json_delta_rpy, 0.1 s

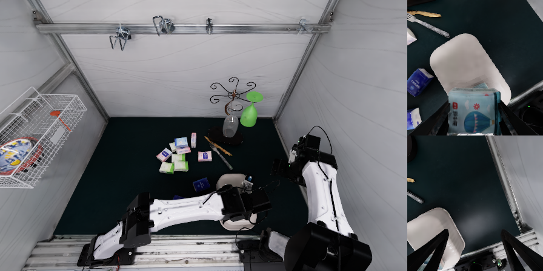R 243 -410 167, 26 -11 -96, -41 -91 -1, 89. L 160 -209 119, 42 -26 -87, -53 -85 0, 62. Camera -55 -60 793, 64 -1 -77, -2 -100 0

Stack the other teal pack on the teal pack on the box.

{"left": {"position": {"x": -0.3, "y": 1.2, "z": -2.3}, "rotation": {"roll": 0.4, "pitch": 0.1, "yaw": 0.0}, "grip": 0.63}}
